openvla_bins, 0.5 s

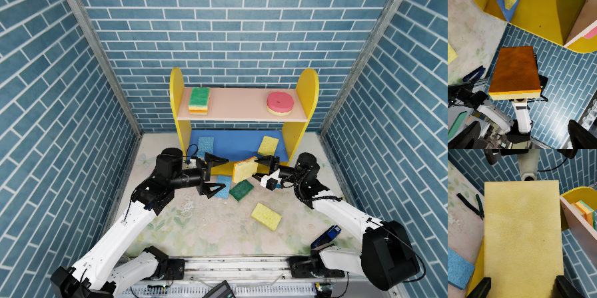R 111 69 736, -96 -18 22, 9 -93 -37, 57. L -1 82 644, 91 -7 40, 12 -90 -41, 93. Camera 894, 0 -63 -77

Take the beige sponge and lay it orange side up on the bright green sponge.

128 128 127 129 127 128 109 138 129 136 125 129 127 255
